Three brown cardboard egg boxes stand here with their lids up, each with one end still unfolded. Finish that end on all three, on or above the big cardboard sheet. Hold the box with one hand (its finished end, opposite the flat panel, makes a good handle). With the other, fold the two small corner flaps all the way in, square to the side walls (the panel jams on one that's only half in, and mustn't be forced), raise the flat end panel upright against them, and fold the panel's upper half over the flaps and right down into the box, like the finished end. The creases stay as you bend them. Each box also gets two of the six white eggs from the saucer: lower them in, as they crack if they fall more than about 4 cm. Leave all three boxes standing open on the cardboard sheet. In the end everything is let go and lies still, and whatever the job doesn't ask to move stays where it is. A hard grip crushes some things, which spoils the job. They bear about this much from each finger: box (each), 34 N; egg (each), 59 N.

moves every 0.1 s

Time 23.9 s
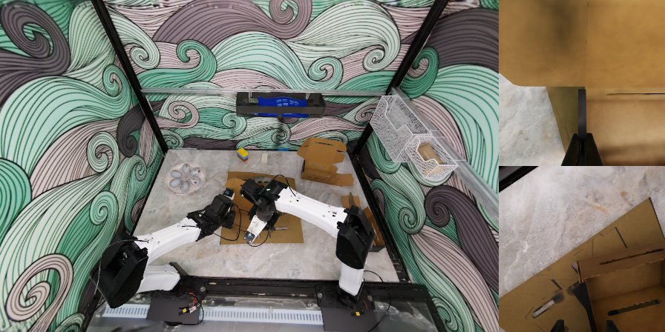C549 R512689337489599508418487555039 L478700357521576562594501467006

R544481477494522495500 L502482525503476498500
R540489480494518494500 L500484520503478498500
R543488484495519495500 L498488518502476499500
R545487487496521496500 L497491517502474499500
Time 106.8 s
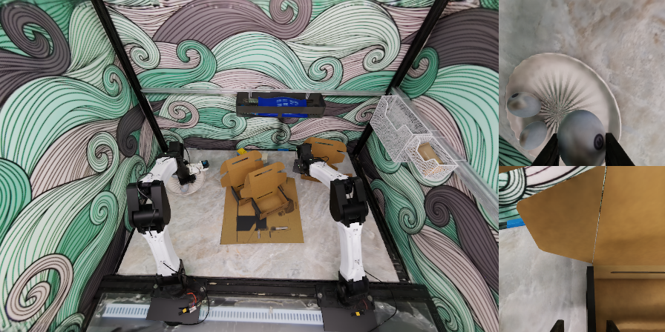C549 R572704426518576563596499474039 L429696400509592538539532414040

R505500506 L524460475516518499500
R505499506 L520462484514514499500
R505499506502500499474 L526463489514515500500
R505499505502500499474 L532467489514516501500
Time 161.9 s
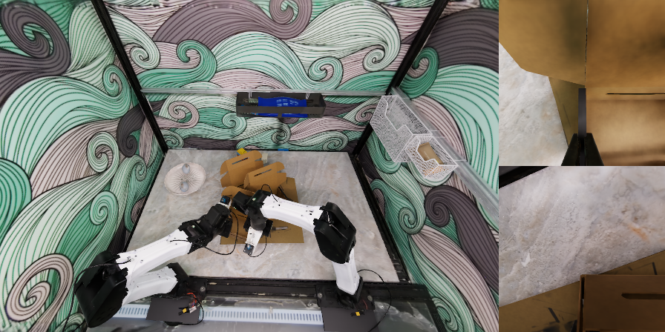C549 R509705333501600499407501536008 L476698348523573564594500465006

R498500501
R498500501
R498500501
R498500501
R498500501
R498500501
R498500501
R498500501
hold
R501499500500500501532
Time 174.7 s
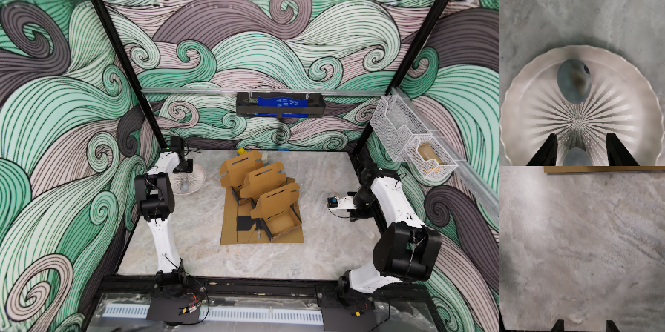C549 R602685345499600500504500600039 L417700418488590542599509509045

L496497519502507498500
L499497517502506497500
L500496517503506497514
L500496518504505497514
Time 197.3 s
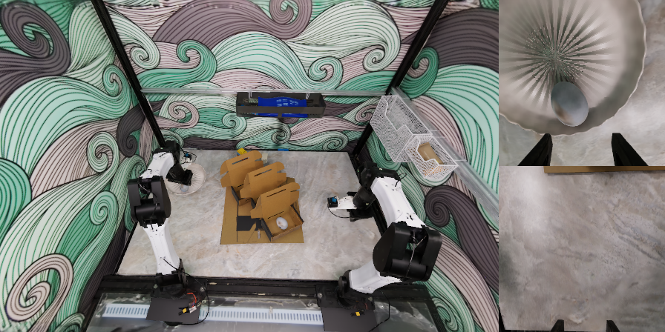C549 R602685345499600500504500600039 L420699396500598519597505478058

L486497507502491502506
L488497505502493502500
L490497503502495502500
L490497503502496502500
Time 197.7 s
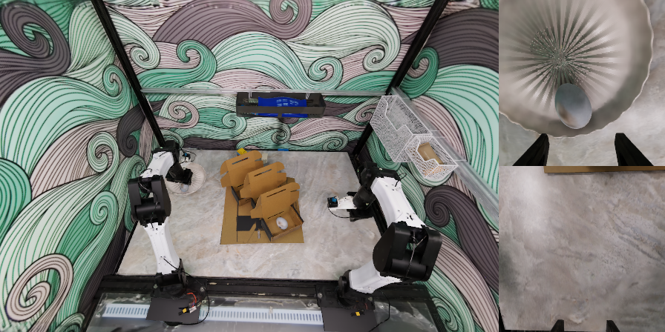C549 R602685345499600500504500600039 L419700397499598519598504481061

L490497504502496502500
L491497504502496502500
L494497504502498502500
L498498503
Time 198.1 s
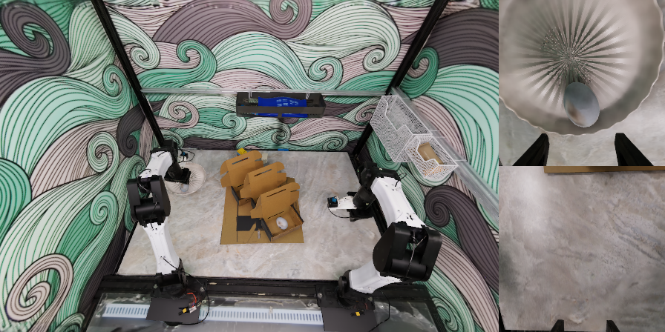C549 R602685345499600500504500600039 L417699397497598520599506484061

L500499503
L500499503
L501499502
hold
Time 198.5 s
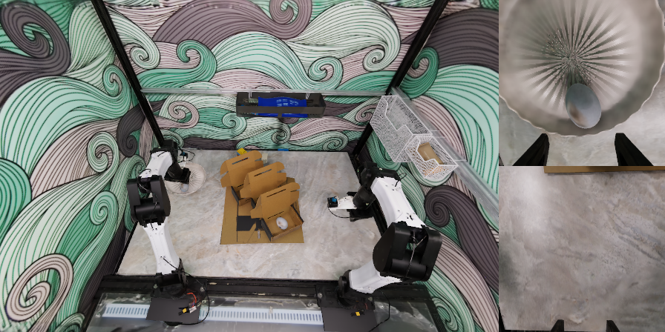C549 R602685345499600500504500600040 L417699398496598520599507485061

hold
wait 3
L501503500
L500505502499500500500
L500514504497500499500
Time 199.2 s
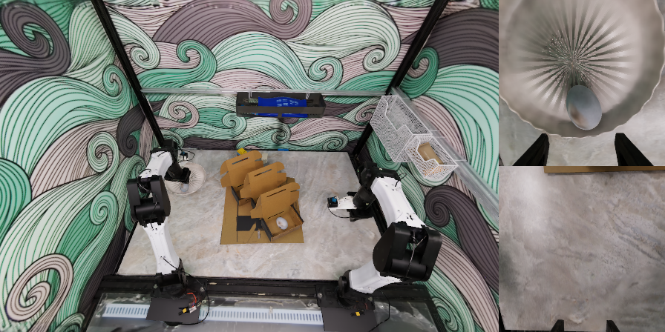C549 R602685345499600500504500600040 L417699398496598521599507485061

L500523505495500499500
L500530505493500499500
L500532504493500499500
L500526504494500499500
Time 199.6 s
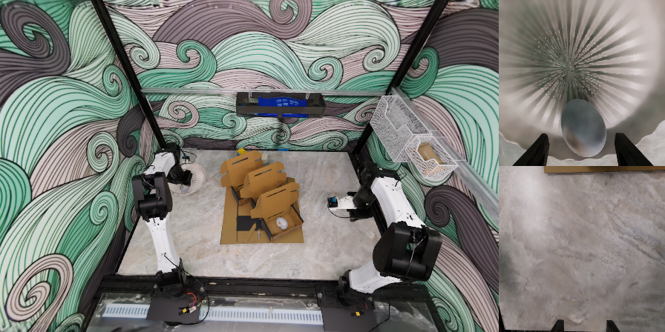C549 R602685345499600500504500600040 L416708400497599515599505484061

L500520503496500499500
L500512502
L500508500498500499500
L500505500
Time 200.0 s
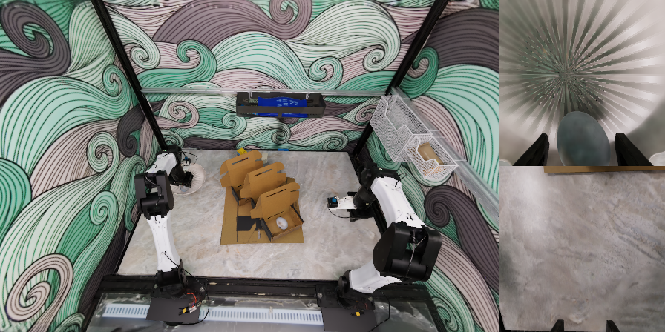C549 R602685345499600500504500600040 L416712401498599512599504484061

L501504500
L501504499498500500475
L501503499498500500475
L501503498498500500487
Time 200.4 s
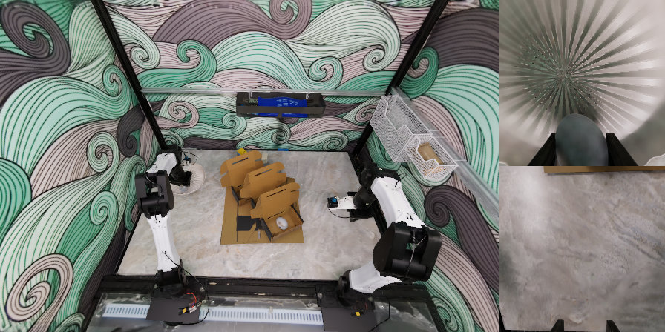C549 R602685345499600500504500600040 L416712401498599513599504484044

L501503497498500499493
L501503497498500499493
L501503497499500500493
L501499498
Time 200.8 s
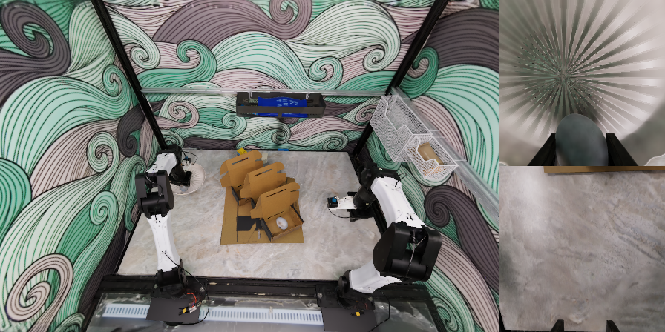C549 R602685345499600500504500600040 L416712402498599512599504484044

L501496498501500500490
L500486497503500500490
L500476497505500501490
L503464494507501501490
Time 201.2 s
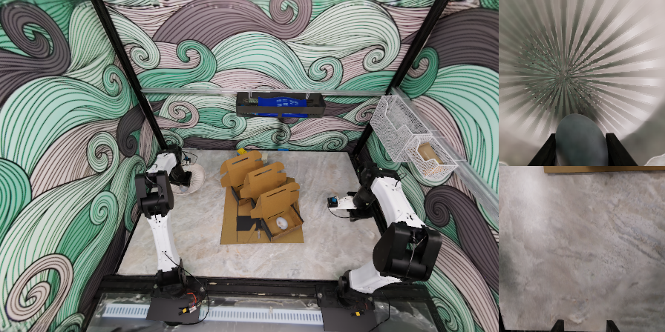C549 R602685345499600500504500600040 L416712401498599512599504484044

L505452492510503502490
L511446485512507502490
L518447478512512503490
L517461482509511502490
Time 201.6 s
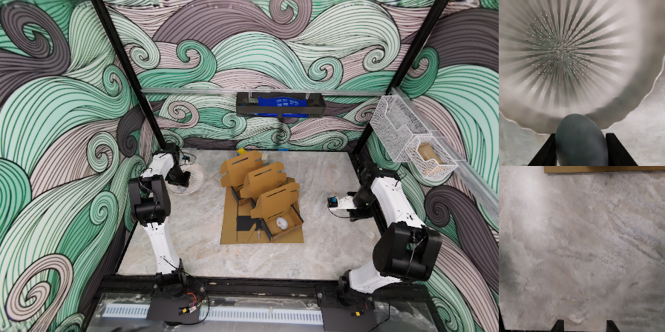C549 R602685345499600500504500600040 L419701394497599517598506480044

R499501501 L521471482507515502490
R497502503500500502500 L523480479506517502490
R496503503 L526482470504519503490
R492506506500499506500 L529478469505520503490
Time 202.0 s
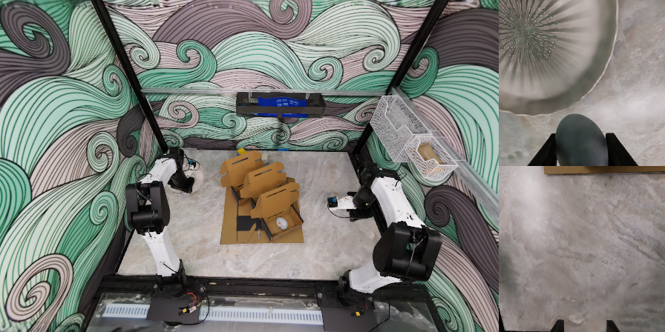C549 R601685345498600500504500600040 L426700385498599516594507466044

R488509509500498508500 L529475472507521502490
R485511512500497510500 L528478471507521502490
R488510510500497508500 L519482481506516502490
R485511513500496511500 L520484481506516501490
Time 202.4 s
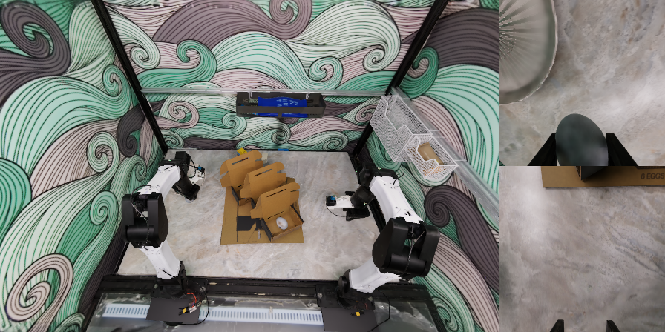C549 R598687347491600500504500600040 L434696375500599517587509451044

R480513515501494513500 L522485477505517501490
R476516518501493516500 L527485467504519502490
R481511516502494512500 L521484477505515501490
R479511516502494513500 L520485476504515501490
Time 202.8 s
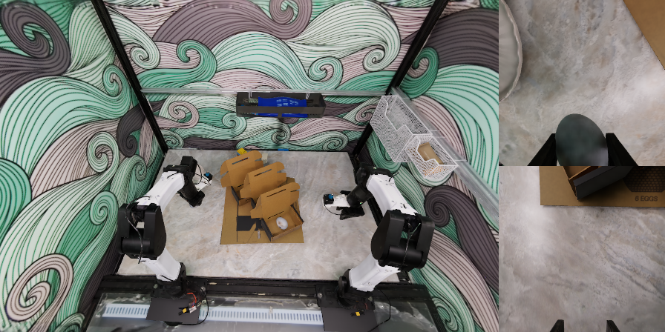C549 R594691350479598499500501600040 L441694367501598517578510438044

R476512517502493515500 L520487473503516501490
R473515520501492517500 L524489464502519502490
R478511517502494513500 L519488473503515502490
R478509518503494514500 L518488472503515502490
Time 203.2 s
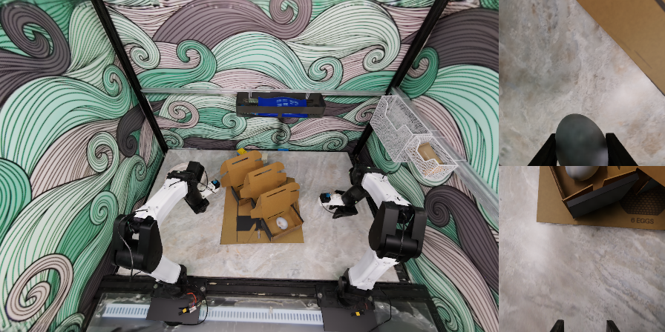C549 R589695353468595497496502600040 L447693359503599517568510428044

R477508519504494515500 L518490471502515502490
R474512520503493517500 L522491463502518502490
R479510516502494513500 L517491472502514501490
R480507515502494512500 L516491471502514502490
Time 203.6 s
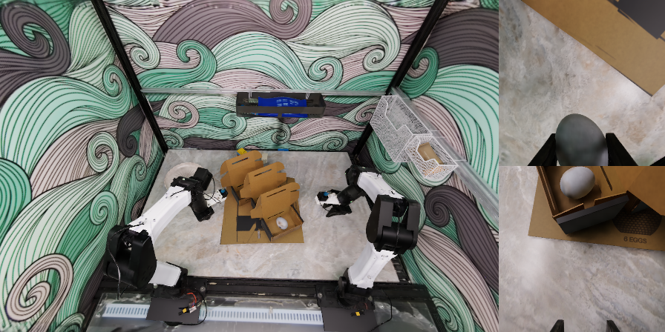C549 R583699357456590496491500600040 L455691350504599516555511417044

R481504515503495512500 L518492470502515502490
R481506516503495513500 L523492463501518503490
R483507512502495511500 L527491463501519502490
R485505510502496509500 L528491467501519503490
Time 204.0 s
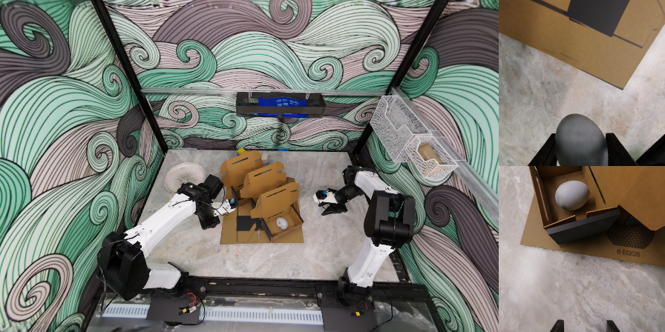C549 R579701360448585496488498599040 L464690340504599514537512408044

R487503509502496507500 L524493473501516502490
R490501507502497506500 L527493479501516502490
R493501506501498504500 L531491484502516502490
R494501505501498503500 L531491490502514502490
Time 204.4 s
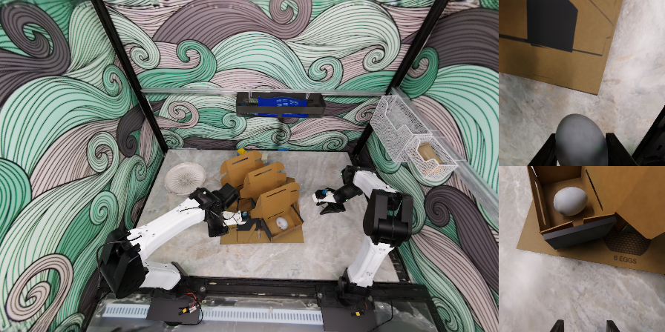C549 R578701361446584496487496599040 L474689333503599512517511402043

R495502504501498503500 L535490494502515501490
R495502504500498503500 L537490496503516501490
R496502503 L534490497503515501490
R497501502 L536490496502517501490
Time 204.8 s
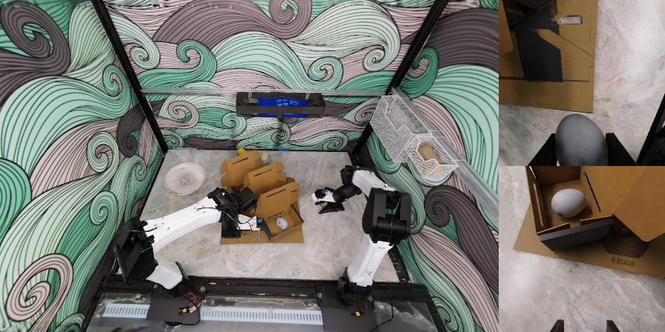C549 R577701362444583496486496599040 L486689331503599511501511401043

L536490496502518502490
L533490495502518502490
L535490494502520502490
L535490494501521502490
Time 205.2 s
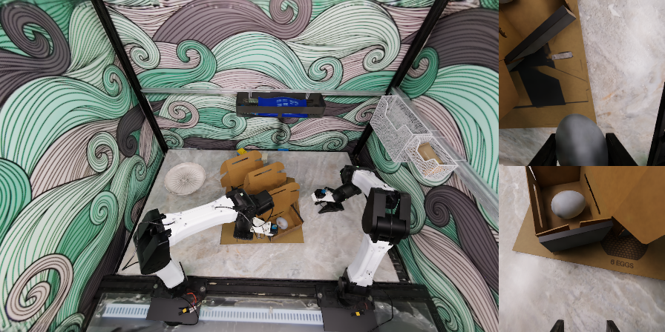C549 R577701362443582496485495599040 L499688329502599510483511402043

L531490495501519502490
L533492498501522502490
L534494500500524502490
L525494501500519502490
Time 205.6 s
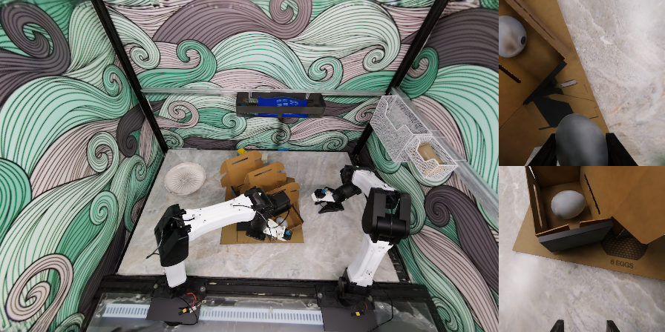C549 R577701362443582496485495599040 L511688330501600510464510407043

L523497506499521502490
L521498509498524502490
L527500516497529502490
L528504519496531501490
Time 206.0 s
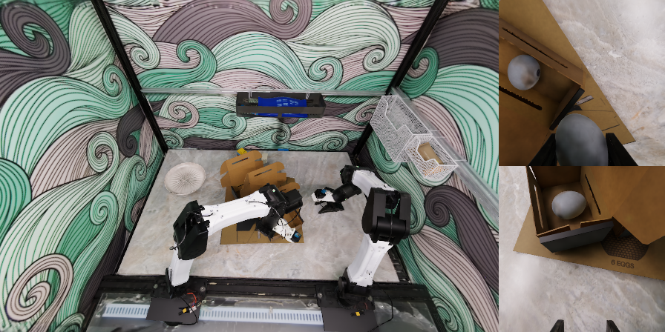C549 R576701362443582495485496599040 L521690333501600508444507418043

L525505521495532502490
L522505522495532502490
L521503521495530502490
L517502516495527502490
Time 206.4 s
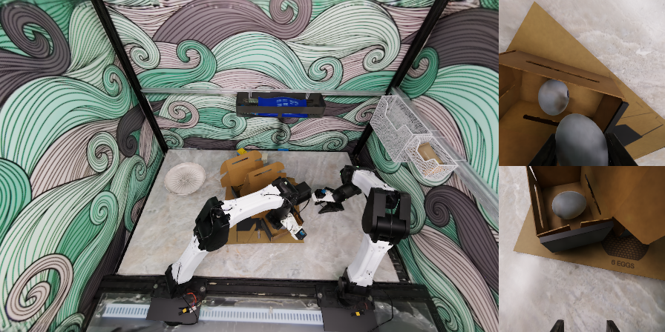C549 R576701362443582495485496599040 L531694342500600505424504436043

L511501511495524502490
L505501506495520503490
L502501503495516503490
L500500502495512503490
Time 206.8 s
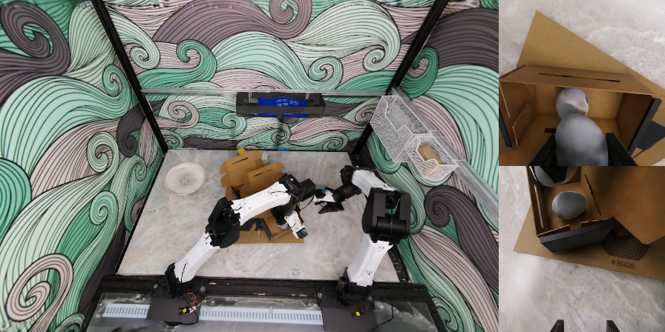C549 R576701362443582495485496599040 L536697346499600503413501450043

L499500501496510502490
L497498500496508502490
L496499500496506502490
L497500500496505502490
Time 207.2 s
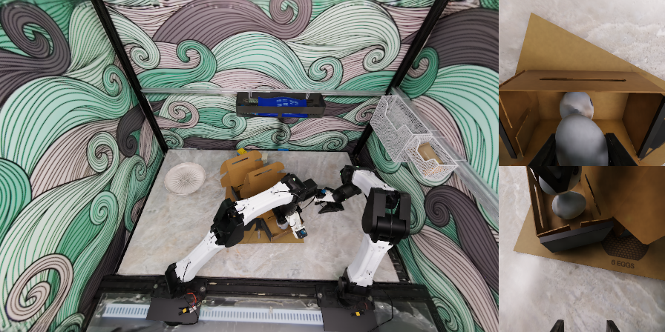C549 R576701362443582495485496599040 L537699347497600502410498456043

L497502499496505502490
L495500498496504502490
L495497497497503501490
L495494498497502500490
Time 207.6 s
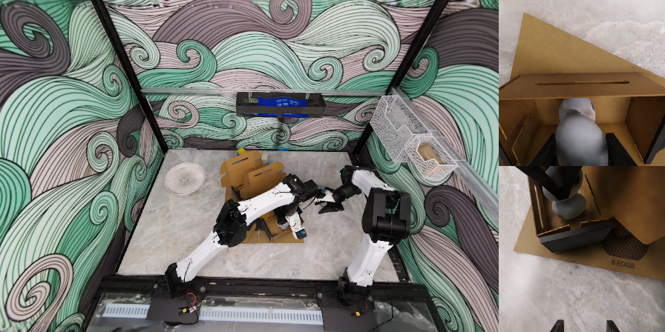C549 R576701362443582495485496599040 L537701347495600501409496458043

L496493498
L496493498
L496493498
L496494498
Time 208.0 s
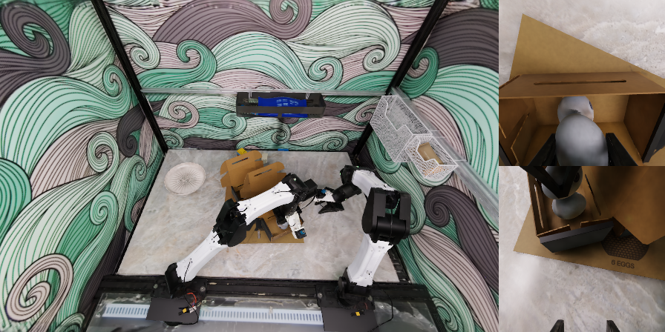C549 R576701362443582495485496599040 L536700347495600499409495459043

L497495499499500500504
L499495499
L500495499500500499490
L501496500
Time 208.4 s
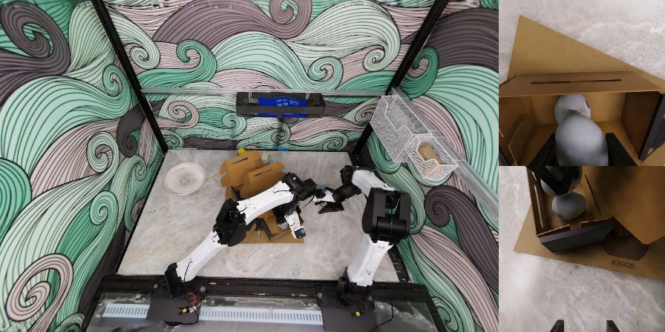C549 R576701362443582495485496599040 L536700347495600498409494459043

L500497500
L500497500
L500497500
L500497500
L500497500
L500497500
L500498500
L500498500
L500498500
L502498501
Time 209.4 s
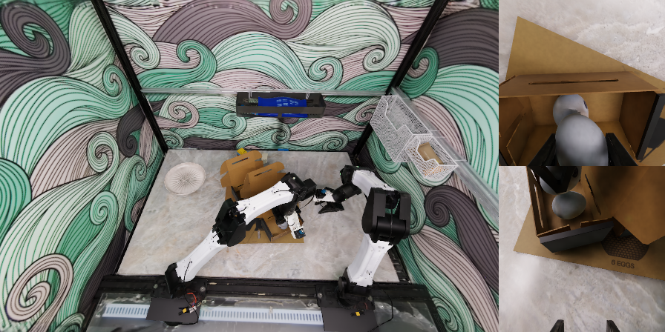C549 R576701362443582495485496599040 L535699346494600497409494459043

L502499501
L502500501
L502500501
hold
